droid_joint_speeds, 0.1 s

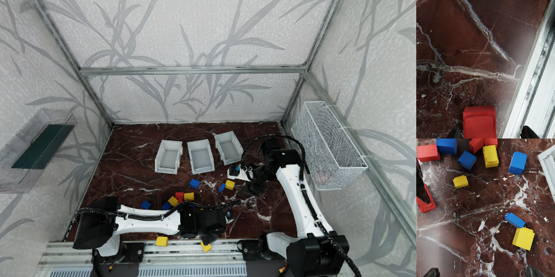R joints 3 70 70 -83 -36 -81, 193 -194 222, 5 58 -81, 100 -7 1, 64. L joints -81 101 65 -29 -4 -13, 69 -92 64, 12 -39 -91, -93 -37 4, 46. Camera -109 -68 886, 63 0 -78, -2 -100 -1

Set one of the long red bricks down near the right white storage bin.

[0.00, 0.00, -0.01, 0.00, 0.00, 0.00, 0.31, -0.02, 0.00, -0.01, 0.00, -0.03, -0.01, 0.51]
